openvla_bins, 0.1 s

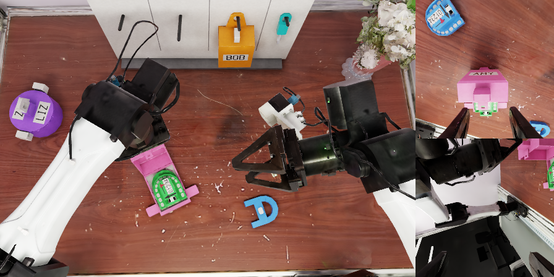R 64 50 551, -95 22 24, 31 36 88, 90. L -133 2 704, -6 15 99, 91 -40 12, 46. Camera 859, 1 -24 -97

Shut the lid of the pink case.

128 128 128 128 128 128 240 127 128 129 128 128 128 122
